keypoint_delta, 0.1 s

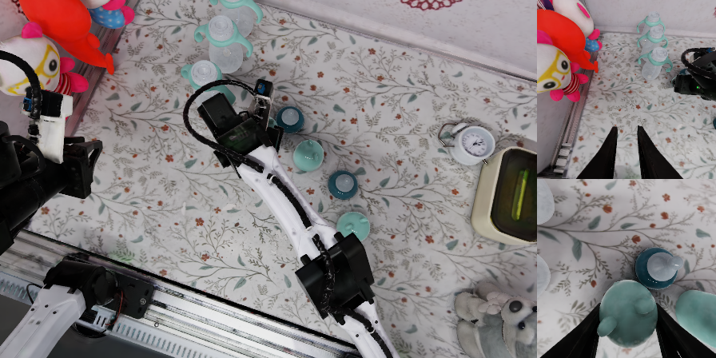R -6 729 280, 25 84 48, 94 -9 -32, 64. L -284 525 178, 17 71 69, 97 0 -24, 27. Camera 762, 1 97 23, 100 -1 0

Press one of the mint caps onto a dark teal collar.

R541426501484486500413500551 L500500500504500499496500501
